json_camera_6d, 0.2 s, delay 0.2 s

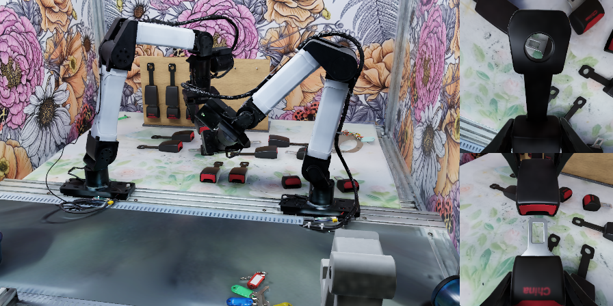R -44 -21 1335, -28 18 94, 94 -14 30, 51. L -91 -110 1439, -3 87 49, 94 -14 32, 47. Camera 595, 0 -93 -38
{"right": {"position": [-0.044, -0.021, 1.335], "rotation": [-0.190, -0.973, 0.132, 0.942, -0.142, 0.304], "gripper": 0.051}, "left": {"position": [-0.091, -0.110, 1.439], "rotation": [-0.346, -0.471, 0.812, 0.938, -0.143, 0.317], "gripper": 0.047}}

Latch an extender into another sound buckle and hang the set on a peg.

{"right": {"position": [-0.052, -0.025, 1.350], "rotation": [-0.200, -0.970, 0.139, 0.935, -0.147, 0.324], "gripper": 0.010}, "left": {"position": [-0.091, -0.110, 1.439], "rotation": [-0.345, -0.470, 0.813, 0.938, -0.144, 0.315], "gripper": 0.002}}
